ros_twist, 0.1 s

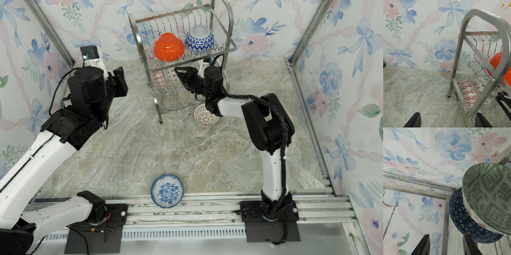R 513 16 176, 68 73 -10, 14 -27 -95, 34. L 357 206 349, 96 1 -27, 5 -99 12, 53. Camera -105 -19 836, 48 -2 -88, -2 -100 1

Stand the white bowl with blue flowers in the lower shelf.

right_twist: {linear: {x: -0.125, y: -0.037, z: 0.013}, angular: {x: 0.04, y: -0.04, z: -0.03}}
right_gripper: {position: 0.034}
left_twist: {linear: {x: 0.000, y: 0.000, z: 0.000}, angular: {x: 0.00, y: 0.00, z: 0.00}}
left_gripper: {position: 0.054}
